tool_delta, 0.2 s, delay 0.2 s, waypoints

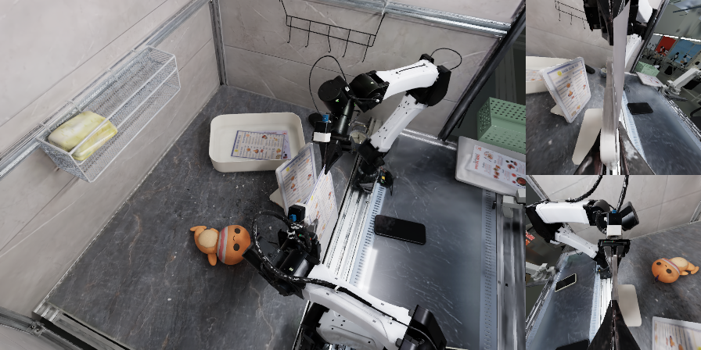R 160 633 491, -30 44 -85, -85 28 45, 0. L 125 716 380, 50 20 84, 85 -28 -44, 14. Camera 955, 0 80 60, 100 0 0

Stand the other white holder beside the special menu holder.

R494501504498503499499 L501500501500499501486
